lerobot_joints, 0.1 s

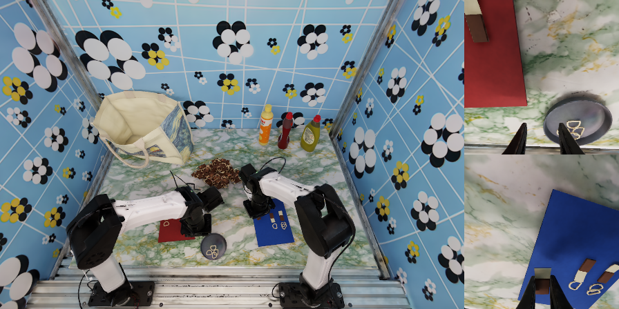R joints 31 102 66 -55 0 8, 263 -149 48, -2 -1 -100, 39 -92 0, 13. L joints -52 100 64 -54 0 -55, 189 70 52, -1 0 -100, 7 -100 0, 33. Camera -120 -60 886, 63 1 -77, 1 -100 -1
{"right_j1.pos": 31.1, "right_j2.pos": 102.4, "right_j3.pos": 66.0, "right_j4.pos": -54.5, "right_j5.pos": 0.1, "right_j6.pos": 7.9, "right_grip.pos": 14, "left_j1.pos": -51.8, "left_j2.pos": 100.3, "left_j3.pos": 64.4, "left_j4.pos": -53.7, "left_j5.pos": -0.1, "left_j6.pos": -55.0, "left_grip.pos": 36}

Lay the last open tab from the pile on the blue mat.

{"right_j1.pos": 27.1, "right_j2.pos": 101.3, "right_j3.pos": 61.1, "right_j4.pos": -50.0, "right_j5.pos": -0.3, "right_j6.pos": 19.1, "right_grip.pos": 9, "left_j1.pos": -60.5, "left_j2.pos": 105.1, "left_j3.pos": 69.3, "left_j4.pos": -54.1, "left_j5.pos": -0.3, "left_j6.pos": -69.7, "left_grip.pos": 37}
